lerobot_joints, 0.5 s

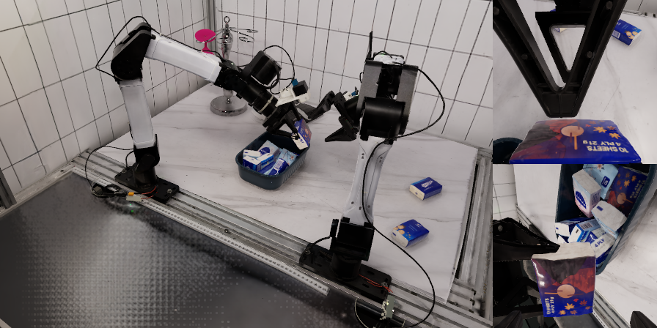R joints 12 101 87 -82 -50 -5, 272 -112 194, -23 74 -64, 15 -62 -77, 77. L joints -47 88 61 -13 22 17, 250 -53 179, 21 -78 -59, -96 -26 1, 63. Camera -589 -391 718, 69 41 -59, 52 -86 1
{"right_j1.pos": 11.8, "right_j2.pos": 101.4, "right_j3.pos": 87.2, "right_j4.pos": -81.6, "right_j5.pos": -50.3, "right_j6.pos": -5.3, "right_grip.pos": 85, "left_j1.pos": -46.7, "left_j2.pos": 87.7, "left_j3.pos": 60.7, "left_j4.pos": -13.1, "left_j5.pos": 22.1, "left_j6.pos": 17.1, "left_grip.pos": 71}

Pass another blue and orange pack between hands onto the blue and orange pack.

{"right_j1.pos": 12.3, "right_j2.pos": 99.6, "right_j3.pos": 85.5, "right_j4.pos": -79.6, "right_j5.pos": -53.9, "right_j6.pos": -3.9, "right_grip.pos": 85, "left_j1.pos": -46.6, "left_j2.pos": 87.5, "left_j3.pos": 60.6, "left_j4.pos": -12.1, "left_j5.pos": 22.7, "left_j6.pos": 17.1, "left_grip.pos": 63}
